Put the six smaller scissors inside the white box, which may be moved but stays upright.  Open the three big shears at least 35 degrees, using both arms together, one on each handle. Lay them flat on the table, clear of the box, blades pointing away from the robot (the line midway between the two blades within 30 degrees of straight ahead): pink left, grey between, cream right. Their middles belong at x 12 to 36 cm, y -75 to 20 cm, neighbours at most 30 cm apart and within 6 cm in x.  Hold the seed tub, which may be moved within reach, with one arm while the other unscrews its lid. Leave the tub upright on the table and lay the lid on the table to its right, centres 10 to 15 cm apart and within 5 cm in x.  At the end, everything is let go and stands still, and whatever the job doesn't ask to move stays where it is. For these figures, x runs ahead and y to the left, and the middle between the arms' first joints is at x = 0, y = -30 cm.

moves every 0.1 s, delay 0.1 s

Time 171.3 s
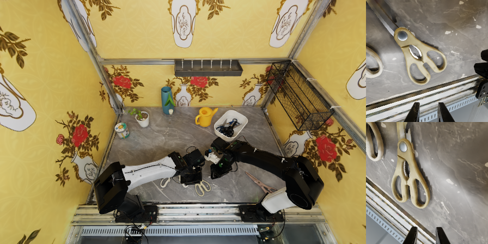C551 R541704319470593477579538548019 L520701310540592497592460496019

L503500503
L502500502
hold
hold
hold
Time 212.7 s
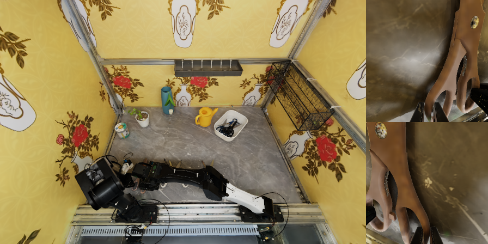C551 R449721312462593496593538500007 L432722312542591498590458490009

R512498503500489498494 L491495506500512500492
R514498503501488498494 L492495507500513499492
R516498504501486497494 L492496508500514498492
R518498504501484497494 L492497509501516498492
R518498505500483496494 L491497510501517498492
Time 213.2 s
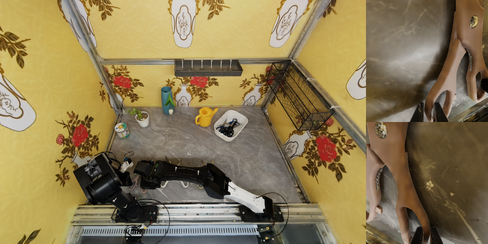C551 R450721312461592492591540511007 L428721314540591491589459479009

R520498505500481496494 L491498511501519498492
R521498506500481496494 L490498512501520498492
R521498506500482496494 L491498511502519498492
R520498504500483496494 L493499510502517498492
R520498504500484496494 L495499507502513498493
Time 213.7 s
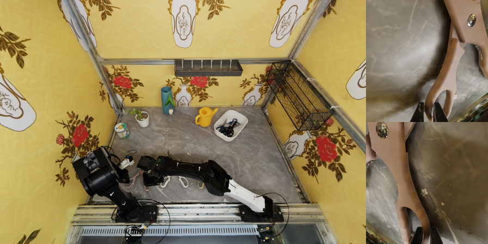C551 R453721315463592486588540528007 L424721317538591483583458462009

R519498504500485496494 L498499506502509498493
R519498505500485496494 L499499505502506498493
R517498504499487496494 L500499504501505498493
R514498503499491496494 L500499505501504498493
R511498501499494497494 L499499505502503499493
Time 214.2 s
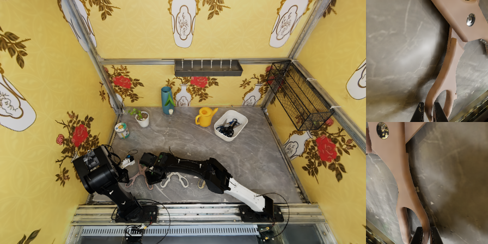C551 R456721317466592481582538542007 L423721317537591480579458456009

R508498500499497497494 L498499505
R507498500499498497494 L499499504
R507498500499498497494 L499499504
R506498500498499498494 L499499504
R505498499 L499498504
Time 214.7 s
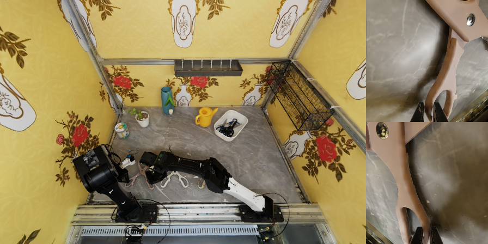C551 R458721317468593480581537546007 L423721317537590479578457454009

R504498499 L499499503
R504498498498502498494 L500499503
R503498497498502498494 L500499503
R503499498 L499500503
R502500498 L499500503
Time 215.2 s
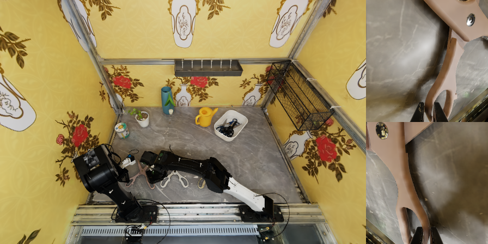C551 R458721317469593480581537546007 L424721318538590479577457453009

R501500498 L498500503
R501500498 L498500503
L498500503
L498500503
L498500503
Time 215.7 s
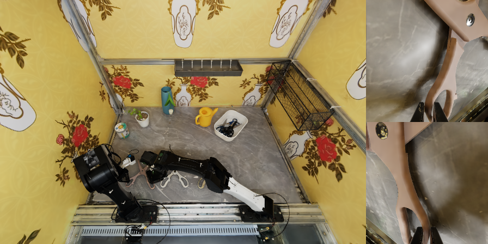C551 R458720317469593480581537545007 L424721318538590479577456453009

L498500503
L498500502
L498500502
L498500502
R502501500500499500514 L498500502501499501514
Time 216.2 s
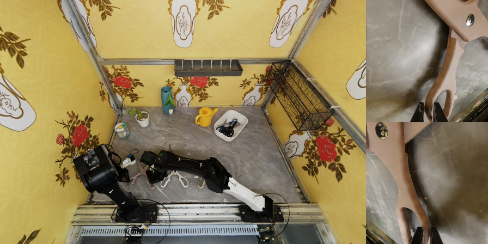C551 R458720317469593479582537544007 L424721318538590479577456453009

R502501500500499500512 L498500502501499501511
R500501501501499500510 L498500500500500501508
R492498505504498504500 L505500489495501499500
R491498507504498505500 L509501484492501497500
R491498507504499505500 L508501484492501497500
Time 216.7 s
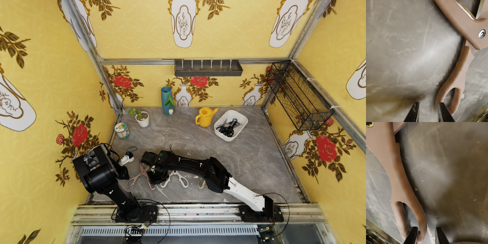C551 R461721315473593476584535542018 L421721323536592487579463452019

R490492507504499504500 L508496485493502497500
R491487505504499504500 L506491488494502498500
R490481506503499505500 L503486492496502499500
R489475506504499506500 L500482496497501500500
R491460508505499508500 L496472501
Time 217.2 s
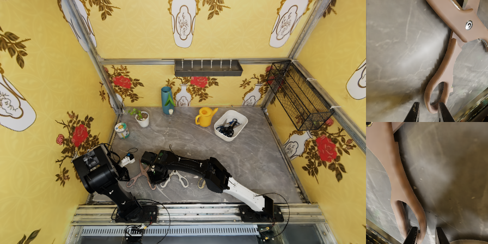C551 R462720315474594476584534542018 L424719319539590482578457454019

R493448510505499510500 L493464503
R501449518510498511500 L491462513502498502500
R504445525515498514500 L490464521504494503500
R503445529517498517500 L491472522504492503500
R497449535522498522500 L492480529506488503500
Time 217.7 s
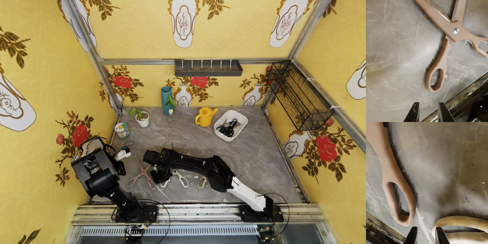C551 R468716316478595478584530545018 L419707325536592486581462455019

R493457538524498525500 L493486536508486504500
R490465534522498523500 L494490534508487503500
R487463537524497525500 L492491541510486504500
R486460540526497527500 L489492547512484505500
R486459535524498525500 L489494543511487505500
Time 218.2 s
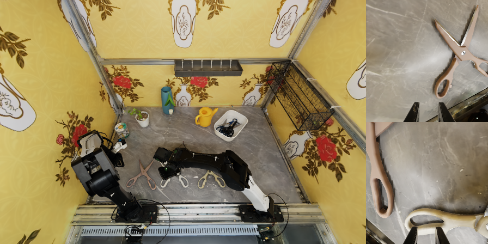C551 R476715323468595494580530552018 L417702334532595498589469466019

R485454538526498527540 L488495547512486506540
R484453540528497528540 L487495549513484506540
R485455535524498525540 L488496544511486505540
R486453538525498526530 L486494549513485506529
R486451540528498528521 L484494552514484507520
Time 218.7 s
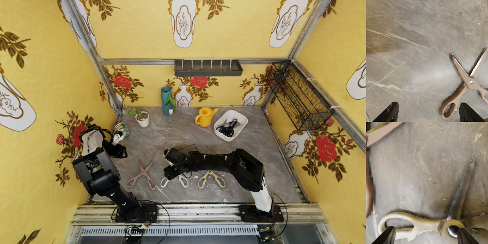C551 R482715330456589510574529561073 L413699347524596514596479479074

R487452534525498525506 L486495547512487506506
R487449537526498526500 L484493550513486507500
R486446539528498528500 L481492554514484508500
R488448534525498525500 L482493547513486508500
R490446536527498526500 L481492550514485509500
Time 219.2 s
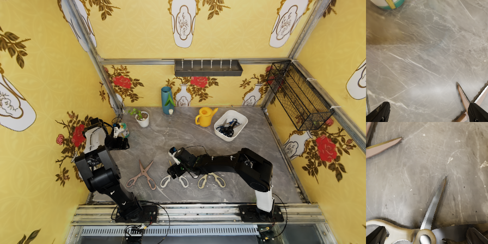C551 R487716337445580524568527568086 L411698360515595527599486494086

R489443538529498527500 L478491553514483510500
R489444533527498526500 L480491549513486509500
R491442535528498526500 L478489553514485510500
R491440536530498528500 L477488555515483511500
R491442532527498526500 L478489551514485510500
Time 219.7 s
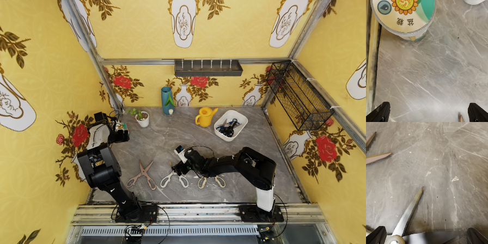C551 R492715345434566537563522574086 L407696373503593538599493509086

R495445533528497525500 L478487554515485510500
R495448532528496525500 L477486554515484510500
R497455527525496522500 L478485551515485510500
R500458526526496522500 L483487539512489508500
R499454524526496523500 L486490527509493507500
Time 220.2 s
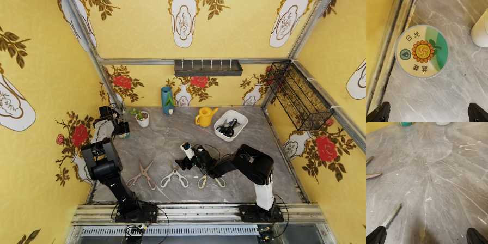C551 R497712354426547548560515578086 L403695386490588546597498524086

R500452523527496523500 L487491520508496506500
R498452517522496519500 L489492519507497505500
R497451514521496518500 L491493518507498505500
R496451512520496517500 L491493517506499505500
R498458512519497516500 L493493516506499504500
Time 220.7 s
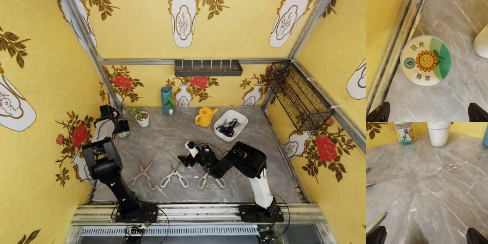C551 R500710360420530552557510582086 L402694389486586548596500529086

R500463511517498514500 L495494513504500503500
R500463511517498514500 L498496508503500502500
R500461511517498514500 L499498504
R501461511517498514500
R499461509516498513500
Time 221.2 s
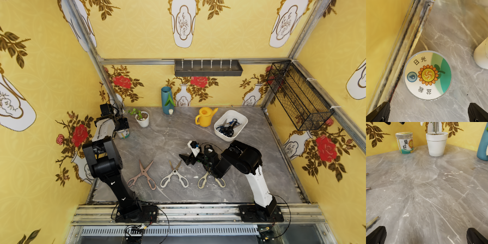C551 R502709363418521554556506583086 L400692393483583552596502529086

R497460507514498512500 L501501498
R495461505513498511500 L501501498
R495462504512498510500 L501501498
R495464505512499510500 L501502498
R495465505511499509500 L501501498
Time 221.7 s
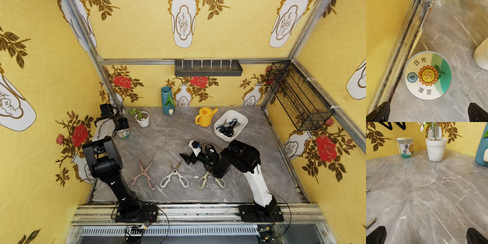C551 R503708364417517553555505584086 L400692393482583553596502529086

R496467505510499509500 L501501498
R497473504508499507500 L501501498
R499480502506500505500 L501501498
R499486501504500503500 L501501498
R499491500 L501501498
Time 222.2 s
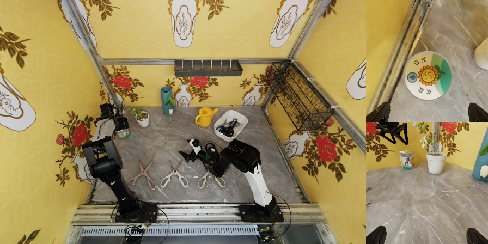C551 R502702365416507554554502584086 L400692393482583553596502529086

R499494500 L501501498
R499496500
R499496500
R499496500
R500497500
R499498500
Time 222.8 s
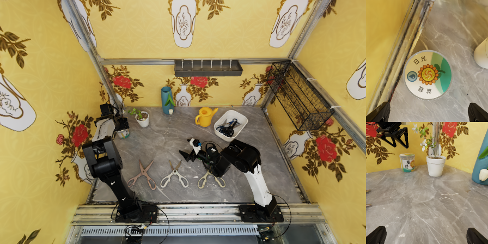C551 R502700365416505554554501584086 L400692393483584552596502529086

hold
hold
R501502500
R501502501
R500502500
hold
R500502500
R501502500
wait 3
L497509508503500501500
L494517515505500502500
L492521520507500503500
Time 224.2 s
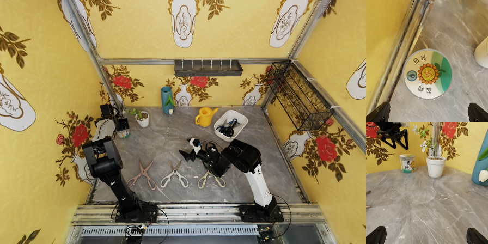C551 R502700365416505554554501584086 L400694393483584552596502529086

L492517519506500502500
L493516519505500502500
L493514518504500501500
L493513516503500501500
L495513513
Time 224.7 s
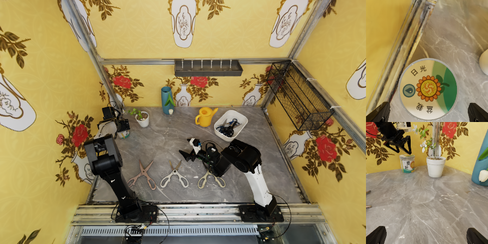C551 R502700365416505554554501584086 L398699397481581556596502529086

L495511512
L495508512
L495508513
L495508513
L495507513
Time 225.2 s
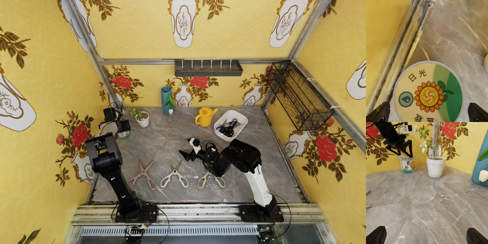C551 R502700365416505554554501584086 L398703398481581555596502529086

L495505514
L494503514503500501500
L495501514503500501500
L495499513503500501500
L495499511503500501500
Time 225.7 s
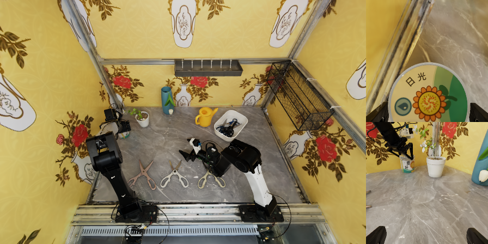C551 R502700365416505554554501584086 L397705399482581555596502529086

L496499511503500501500
L496499510503500501500
L496500510
L496500508
L497499506
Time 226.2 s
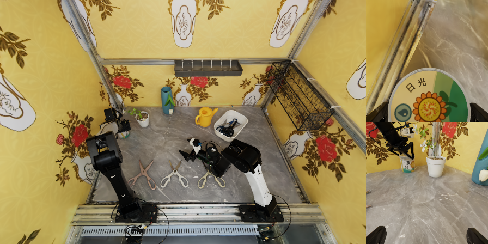C551 R502700365416505554554501584086 L397705401481580556596502529086

L498498503
L499498501
hold
hold
hold
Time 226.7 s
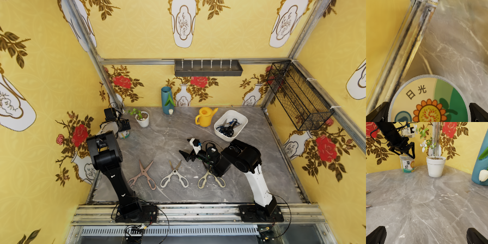C551 R502700365416505554554501584086 L396705402481580557596502529086

L501501499499500500460
L501501500500500500460
L500501499500500500460
L500501499500500500460
L500501499500500500460
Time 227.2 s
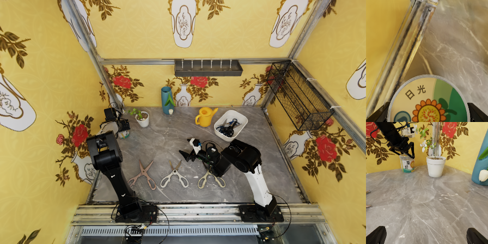C551 R502700365416505554554501584086 L396705402481580557596502529080

L502495496
L503490492
L505482486
L507474479
L507474481
L505477487
L503486492
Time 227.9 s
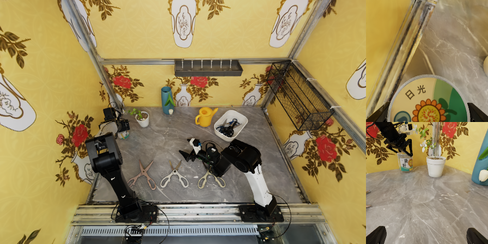C551 R502700365416505554554501584086 L397701399481580557596502529080

L503494492
L503494492
L503493494
L501492497
L500494500
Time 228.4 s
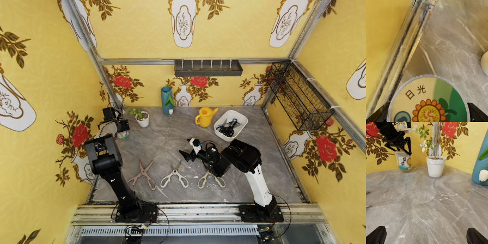C551 R502700365416505554554501584086 L398699397481580557596502529080

hold
hold
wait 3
L506501486
L511501472
L514499467
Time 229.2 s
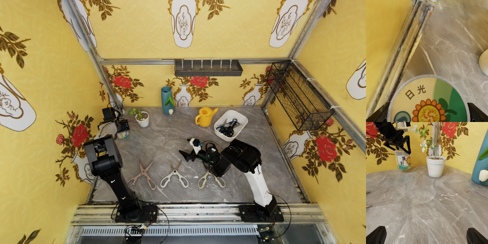C551 R502700365416505554554501584086 L399700394481581556596502529080

L515490470503500501490
L516487474505500502490
L519491471504500502490
L515494480503500501490
L521495488503499501490
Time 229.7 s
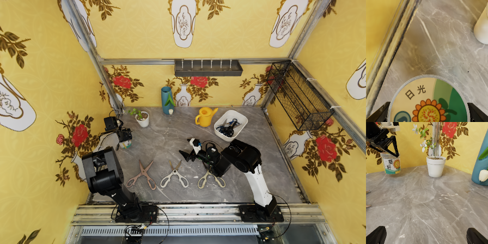C551 R502700365416505554554501584086 L407699378482581556596502528080

L527495493503499501490
L537498490
L527496493502498501490
L525495499502496501490
L528497503502495501490
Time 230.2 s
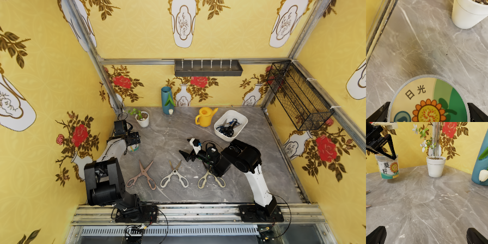C551 R502700365416505554554501584086 L421698374484580557597502525080

L535500503501495501490
L528501502500496500490
L525499503500495500490
L526499503500494500490
L533498505500494501490
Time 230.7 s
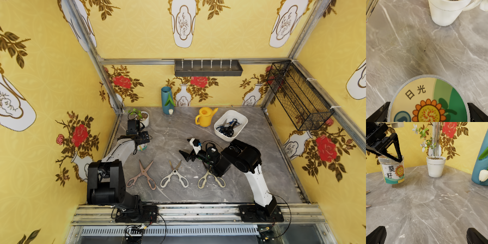C551 R502700365416505554554501584086 L434698375484580558597502525080

L529498507501496501490
L526498509501495501490
L527499510500494501490
L533500511500494502490
L528500509500495501490
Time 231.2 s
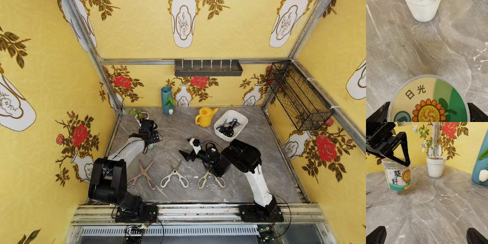C551 R502700365416505554554501584086 L449697376484580558597502525080

L526500508500494501490
L527501508499494502490
L534501510499494502490
L529501508500496502490
L524503506500495502490
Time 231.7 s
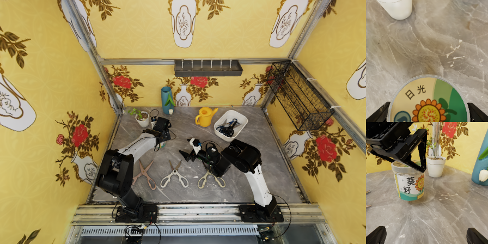C551 R502700365416505554554501584086 L465697379484580559597501524080

L520504506499494503490
L520504508499494503490
L520504507499496503490
L513508504499496503490
L505511504500496503490
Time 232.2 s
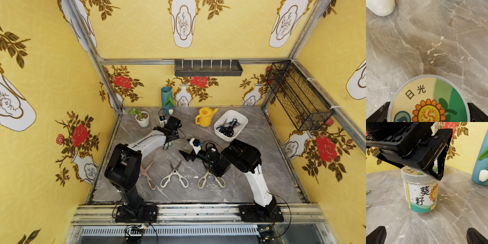C551 R502700365416505554554501584086 L476698380484580558597501526080

L502513504500496503490
L502512504500497503490
L501512505500497503490
L500513504500497503490
L499513504500497503490
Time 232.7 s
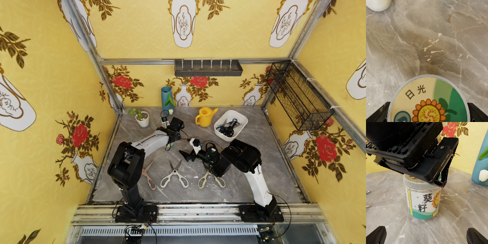C551 R502700365416505554554501584086 L478700380483580557596501527080

L498513504500498503490
L498513503500498503490
L497513502500498503490
L497512501500498504490
L497511501499498504490
